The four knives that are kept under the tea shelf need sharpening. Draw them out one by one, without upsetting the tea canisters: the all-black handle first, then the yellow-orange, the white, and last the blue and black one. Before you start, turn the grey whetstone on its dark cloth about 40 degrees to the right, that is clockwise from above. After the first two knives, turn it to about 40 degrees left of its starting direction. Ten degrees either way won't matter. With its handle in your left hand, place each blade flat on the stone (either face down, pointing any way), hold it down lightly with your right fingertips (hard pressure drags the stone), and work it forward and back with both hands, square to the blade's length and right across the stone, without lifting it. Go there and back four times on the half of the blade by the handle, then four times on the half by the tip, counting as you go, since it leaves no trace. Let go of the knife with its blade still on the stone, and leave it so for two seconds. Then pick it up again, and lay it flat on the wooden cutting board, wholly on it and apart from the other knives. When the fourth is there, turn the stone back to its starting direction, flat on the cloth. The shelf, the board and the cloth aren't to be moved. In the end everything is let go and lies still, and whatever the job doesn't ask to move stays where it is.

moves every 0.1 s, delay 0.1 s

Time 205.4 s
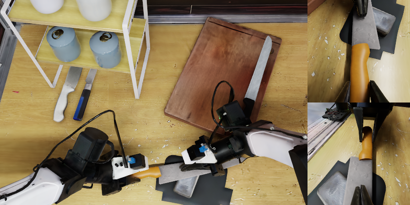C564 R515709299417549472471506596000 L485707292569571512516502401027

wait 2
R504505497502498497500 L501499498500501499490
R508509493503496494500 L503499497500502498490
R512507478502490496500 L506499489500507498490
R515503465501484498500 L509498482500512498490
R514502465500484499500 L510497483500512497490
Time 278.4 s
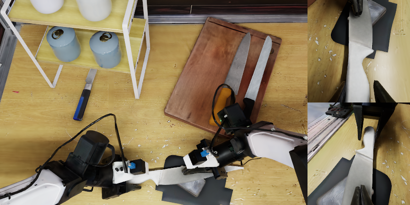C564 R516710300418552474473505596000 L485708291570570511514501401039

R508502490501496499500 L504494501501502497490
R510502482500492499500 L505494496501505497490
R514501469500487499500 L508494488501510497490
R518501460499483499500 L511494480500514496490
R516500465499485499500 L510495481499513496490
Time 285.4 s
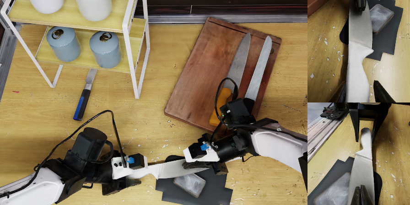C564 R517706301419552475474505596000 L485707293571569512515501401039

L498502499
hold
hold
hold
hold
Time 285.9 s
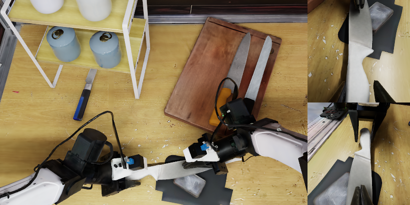C564 R517706301419552475474505596000 L485708292571570511515501401039

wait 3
R500498499 L500498500
R500497499 L500496499500500499490
R500497499 L496496495500502499490
R500497499500500501500 L493497491499504499490
R500497499 L486499487498506500490
R500497498 L482499484498507500490
R500498497 L477499482498508500490
R500499497499499502500 L475498480498509499490
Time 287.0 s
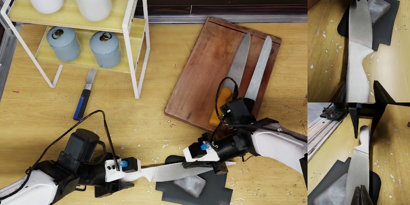C564 R517705301418552476474504596000 L480707291570571511513502401039

R501501496 L474498482497509499490
R501501496 L475498482497509498490
R500501496 L485498484497509498490
R501501496 L488495488498508497490
R501502496 L488494491498506498490
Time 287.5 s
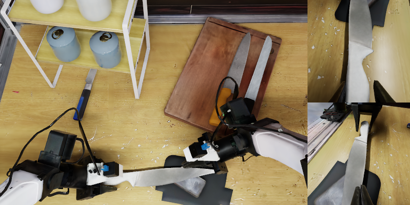C564 R516705301418551475474504596000 L469708288570571506506503400039

R501503496 L488494495498504498490
R501504497 L492494499498503498490
R501505499 L495495501497502498490
R501505500 L496496502497500498490
R500506500 L497496503497500498490
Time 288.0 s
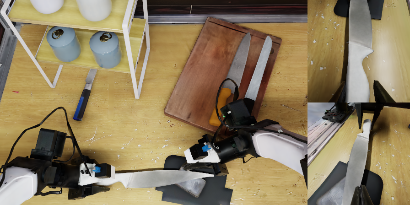C564 R517705300418550474473504596000 L464707289569572507505504400039

R500506500 L499496501497500498490
R500508499 L500497503496500498490
R500510499499500500500 L500498504496499499490
R500511499 L500499504495499499490
R500508500 L500498503496499499490
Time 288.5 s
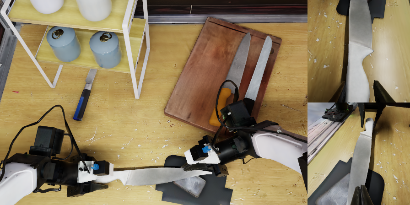C564 R517707299417550474473505596000 L464707290570571507505504400039

R500505501 L500498502497499499490
R500503501 L499498501497499499490
R500503501 L499498501497499500490
R500503501 L500498501497499499490
R500503500 L500498500
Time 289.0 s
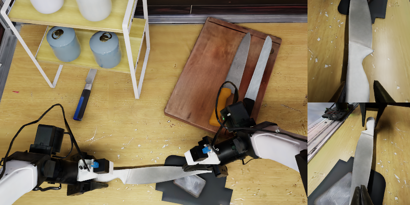C564 R517708299417550474473505596000 L464707291570571506506503400039

R500503500 L500498499
L501498498
L502498498
L502499499
L502499499
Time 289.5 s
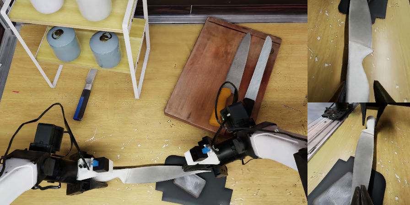C564 R517708299417550474473505596000 L463707291569572505506501400039

L502499500
hold
R504505496501498497500 L503498498500501498490
R507510493502497495500 L504498497500502498490
R511509479502490496500 L506498491500506498490
R514506465501485497500 L507499485500510498490
R513504466500485497500 L507499485500510498490
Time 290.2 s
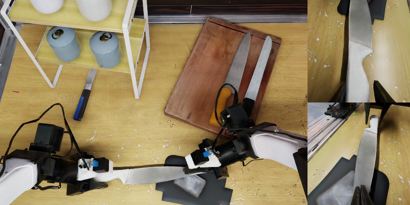C564 R518709296419551470466502594000 L464707289570571503504500400039

R513504460499482496500 L508499482501512498490
R513503454500478495500 L510498479501514498490
R511503459500481495500 L510498481501513498490
R504504486500493495500 L506498492500505498490
R498504512500506496500 L502498504500498498490
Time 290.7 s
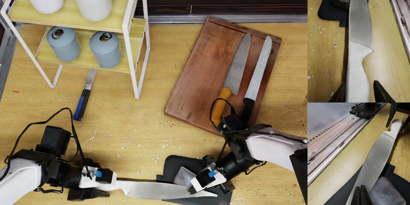C564 R520709284427551455449503586000 L466707284570571494491500400039

R494503531500514497500 L498498512500492498490
R492502543500520498500 L496497518501489498490
R493501538499517498500 L496497517501490498490
R492501541499519497500 L496497520501489498490
R491501543499520496500 L495497522501487498490
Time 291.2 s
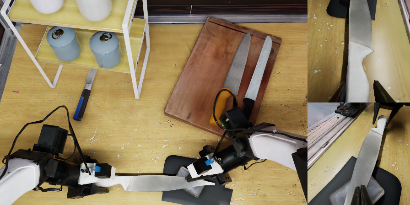C564 R518710295420551469465503594000 L464707288570571500501500400038

R492502541500519496500 L495497521502488498490
R500503514500507497500 L498498510502495498490
R507504488500495497500 L502498498502503499490
R509505479499491497500 L503499494501505499490
R512504467499486497500 L505499488501509498490
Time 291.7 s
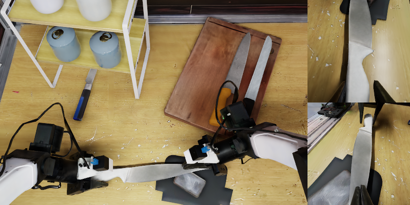C564 R517709300418551476473502596000 L463707291570571505508500400038

R513502459499482498500 L508498484502512498490
R512501464499485498500 L508498485502511498490
R512502460499482496500 L510498482502513498490
R512503454500478495500 L510498479501515498490
R510503461500481495500 L509498481501513498490
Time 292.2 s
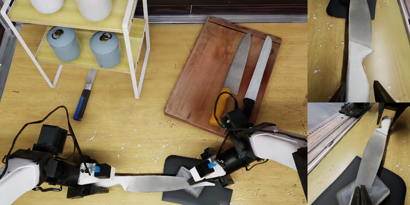C564 R520710287424551460454502589000 L465707286570571496495500400038

R504503487500494496500 L505498493501505498490
R497503513500506496500 L502497504500497498490
R493503532499515497500 L498497513500492498490
R491502543499520498500 L496497519501488498490
R493501540500518498500 L496497518501489498490
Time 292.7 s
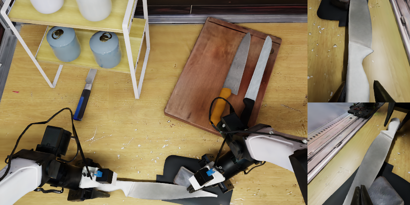C564 R519710289423551462457503590000 L465707286570571496495500400038

R492501542500519497500 L496497521502488498490
R491501545500520496500 L495497522502487498490
R492501542500519496500 L495497521502488498490
R500503516500507497500 L498498510502495499490
R506504489500495497500 L501498498502503499490
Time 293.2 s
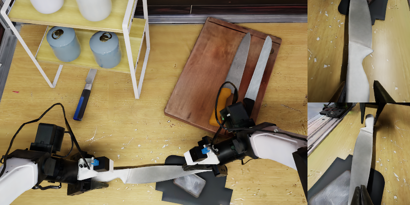C564 R517709301417551476474503597000 L464707291570571505508500400038

R508505480499492497500 L502499494502505499490
R511503468499487497500 L505499488502509498490
R513502460499483498500 L508498484502512498490
R512501464499485498500 L507498485501511498490
R513502459500481496500 L509498481501513498490
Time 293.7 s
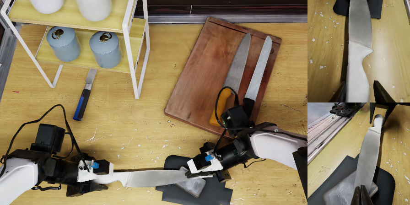C564 R519710294420551468464503593000 L464707289570571501502500400038

R512503454501478495500 L511498478501514498490
R511503460501481495500 L510498482501512498490
R504503487500493496500 L505498493501505498490
R498503513500506496500 L501497505501497498490
R494503531499515497500 L498497513501492498490
